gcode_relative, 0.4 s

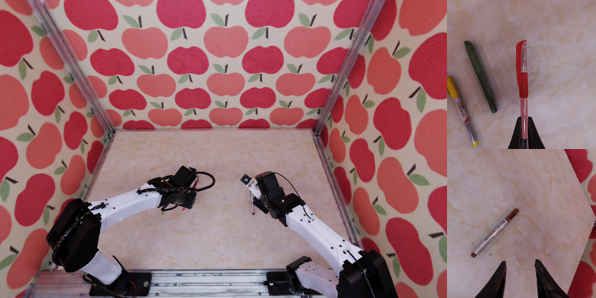R 290 -211 118, 62 2 -78, 61 -64 47, 36. L 294 91 72, 38 -14 -91, -35 -94 0, 8. Camera -117 -56 886, 64 0 -77, -1 -100 -1

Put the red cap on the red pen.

T1 G91 G1 X-7.8 Y-85.7 Z-2.9 A12.6 B8.3 C-20.7 S44.6
T2 G91 G1 X-3.2 Y-1.9 Z-33.8 A0.7 B-0.5 C7.7 S0.0
